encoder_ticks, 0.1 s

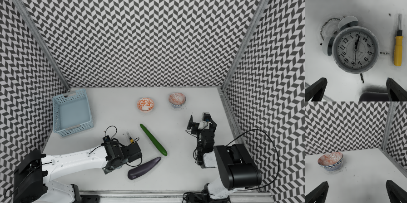R joints 4 89 15 69 12 3, 380 -313 142, 98 -14 -11, -14 -99 -2, 95. L joints -62 85 57 -64 -26 -95, 177 125 97, 36 22 -91, 52 -85 0, 93. Camera -110 -52 895, 63 0 -78, -1 -100 -1
2097,3065,2215,2837,2183,2083,95,1338,3016,2699,1324,1753,972,93

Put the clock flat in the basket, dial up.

2097,3065,2215,2837,2183,2083,95,1354,3029,2676,1373,1756,991,94
